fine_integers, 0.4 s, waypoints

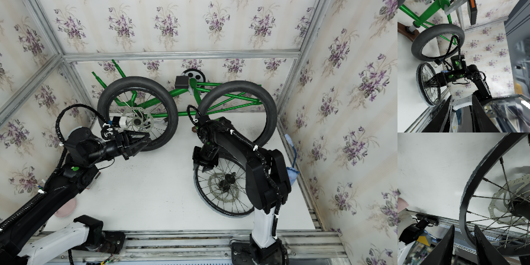R 270 -64 143, -14 32 -94, -6 -95 -31, 36. L 255 112 341, 49 -87 -1, -19 -11 98, 34. Camera -156 -99 840, 67 5 -74, 8 -100 0
26966,-6419,14259,-28117,596,2113,3556,25494,11226,34061,15888,2353,5692,3385

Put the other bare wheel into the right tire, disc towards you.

26551,-5373,11413,-28089,432,1974,3498,25494,11226,34059,15888,2353,5691,3470
